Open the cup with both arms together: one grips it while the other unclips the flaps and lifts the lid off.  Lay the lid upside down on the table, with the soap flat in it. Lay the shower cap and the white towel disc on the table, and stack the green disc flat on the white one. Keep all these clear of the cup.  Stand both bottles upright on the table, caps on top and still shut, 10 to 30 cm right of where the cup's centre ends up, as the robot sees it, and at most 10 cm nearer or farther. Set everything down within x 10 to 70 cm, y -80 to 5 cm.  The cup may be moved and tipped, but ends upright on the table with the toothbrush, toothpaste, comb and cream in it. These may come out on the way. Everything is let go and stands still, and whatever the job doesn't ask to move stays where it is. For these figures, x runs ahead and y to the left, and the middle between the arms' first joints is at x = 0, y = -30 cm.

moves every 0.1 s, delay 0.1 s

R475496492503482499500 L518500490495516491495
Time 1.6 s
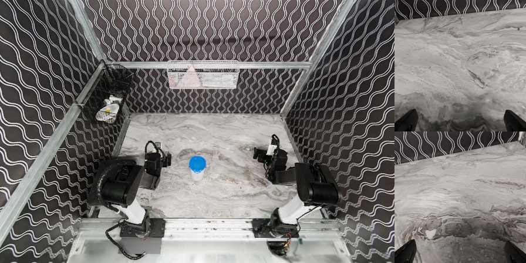C551 R597709385501543590598517491093 L445711380494544590599510501094

R450491484506464499500 L535499480490532482495
R439490476507456499500 L537489476490538478492
R438483475509454499500 L534482475492538477494
R441481474510456499500 L534481474493538477491
R443484471509456499500 L534477475494538477494
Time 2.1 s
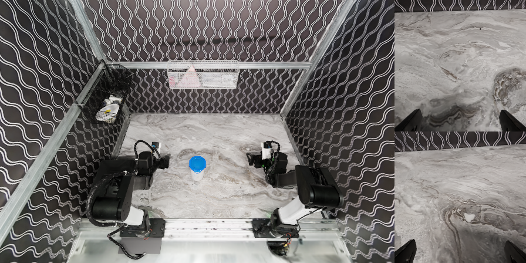C551 R581709379467541585594517528093 L452707375529547583596489473083

R443489468508456500500 L532472477496537477492
R443491466507456500500 L530469476497537477494
R443489467507456500500 L528468475497536477492
R443487468507456501500 L527469474497536476494
R445487468507456501500 L525472473496535476492
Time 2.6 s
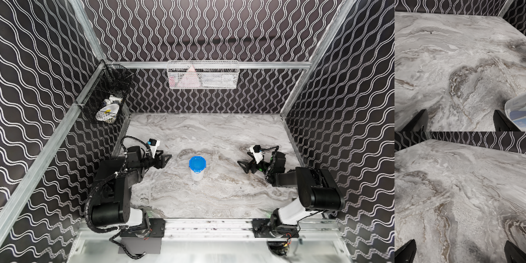C551 R562706369430535562569514571093 L459698370569538562572465441070

R446491465505456501500 L523474472495534475494
R448494463503457502500 L512482485497521485500
R450496460502457502500 L503489498500508494500
R452496457501457502500 L499495500501502498500
R454494456501457502500 L499496499
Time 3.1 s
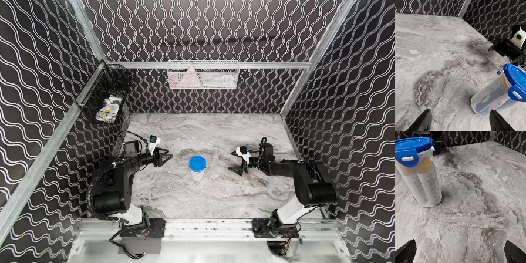C551 R542702361408533521524505597093 L464692366588526540548452426063

R456492456500458502500 L499496499
R458490455499459502500 L499496500
R471491471498474503500 L499496500
R484493488498488503500 L499496500
R497495493496497503500 L499496500
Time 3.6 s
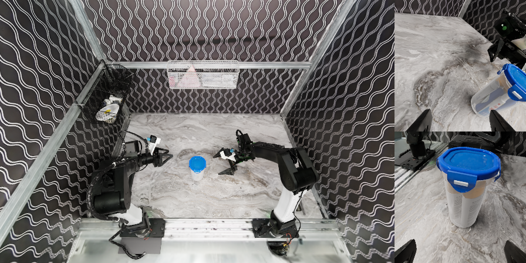C551 R524700352409535480477496597093 L464692366588526540548452426063

R499495497496499503500 L499496500
R499495497496499503500 L499496499
R499495497496499503500 L500497499
R499495497496499503500 L500497500
R499495497496499503500 L500498500
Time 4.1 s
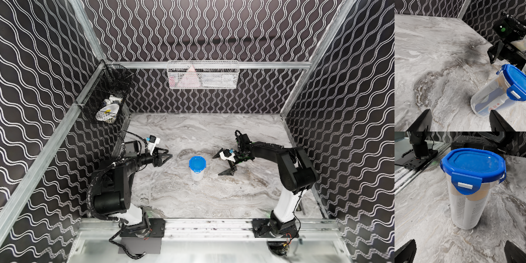C551 R524700352409535479476497597093 L464691366588525540547452426063

R500495497496499503500
R500496498497499503500
R500498498
hold
hold
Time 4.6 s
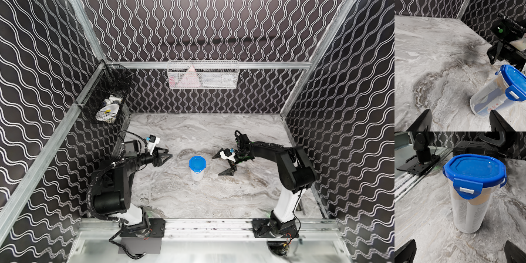C551 R523699351408532477475499597093 L464691366589525539546452425063

hold
hold
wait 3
R479498512502501508500
R458495524504502516500
R451503516501502514500
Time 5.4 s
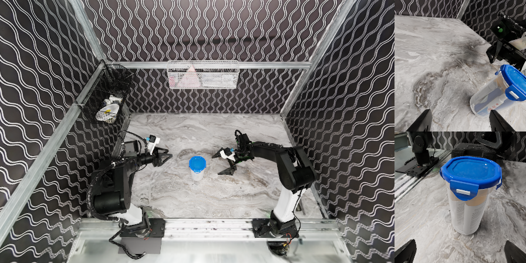C551 R522699353407529478477498597093 L464691366589525539546452425063

R451508504499501509500
R455503499499503505500
R459498500501504502500
R463498497502503500500
R466502492501501499500
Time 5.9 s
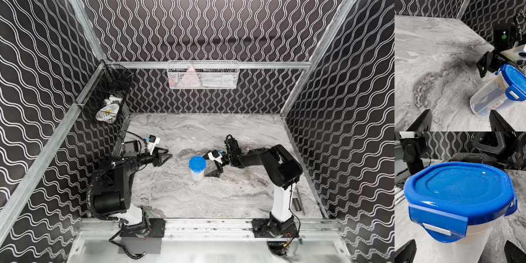C551 R505703351405520476475501597093 L464691366589525539546452425063

R477504494
R486502500502503499500
R493499506503504500500
R495499507504504500500
R496499506503504500500
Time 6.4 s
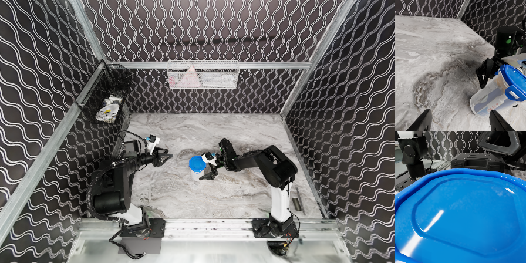C551 R499704348406521473473503596093 L464691366589525539546452425063

R496500506503503500500
R496500504503503500500
R497500502
R498501500
R499501498
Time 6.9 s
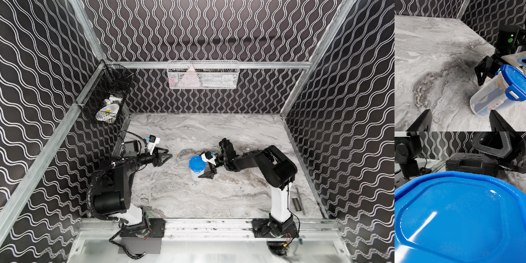C551 R498703350405521477477499597093 L464691366589525539546452425063

R500502497
R501501498
hold
hold
hold
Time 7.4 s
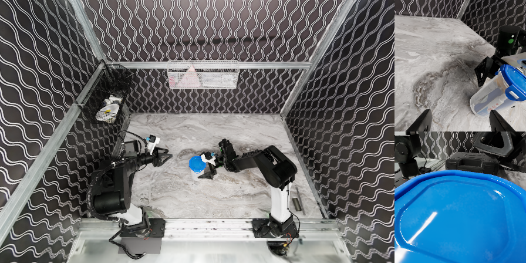C551 R498704350405522478477499597093 L464691366589525539546452425063

R500500499499499500460
R500500499499499500460
R500500500500499500460
R500500500500500500460
R500500500499500500460
